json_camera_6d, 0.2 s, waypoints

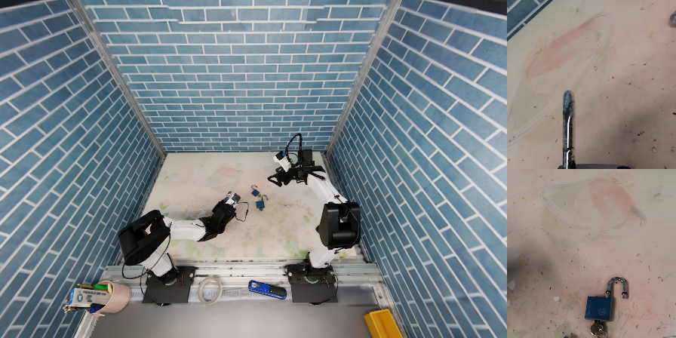R 103 29 880, -75 6 66, 55 -48 68, 78. L -133 171 912, 8 -41 91, 79 58 20, 37. Camera 903, -1 -64 -77
{"right": {"position": [0.103, 0.029, 0.880], "rotation": [-0.360, -0.875, -0.325, 0.555, -0.480, 0.679], "gripper": 0.078}, "left": {"position": [-0.133, 0.171, 0.912], "rotation": [0.609, -0.701, -0.371, 0.790, 0.581, 0.197], "gripper": 0.037}}

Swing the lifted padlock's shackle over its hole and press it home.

{"right": {"position": [0.045, 0.030, 0.845], "rotation": [-0.450, -0.827, -0.336, 0.228, -0.471, 0.852], "gripper": 0.072}, "left": {"position": [-0.105, 0.110, 0.878], "rotation": [0.675, -0.446, -0.587, 0.677, 0.692, 0.253], "gripper": 0.000}}
